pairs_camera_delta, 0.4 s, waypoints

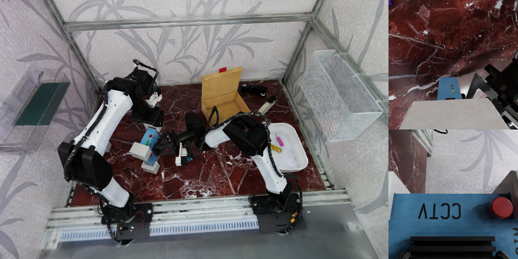R -151 84 856, -90 40 -19, -5 -52 -86, 64. L -166 -27 814, 16 39 91, 94 22 -27, 67. Camera 872, -2 -57 -82

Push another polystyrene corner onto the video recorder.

R: position x=+0 y=-7 z=-6 rotation rx=+1.5 ry=-1.4 rz=+1.4 grip=-42 | L: position x=-8 y=+27 z=-5 rotation rx=-0.7 ry=-0.4 rz=+0.2 grip=-41
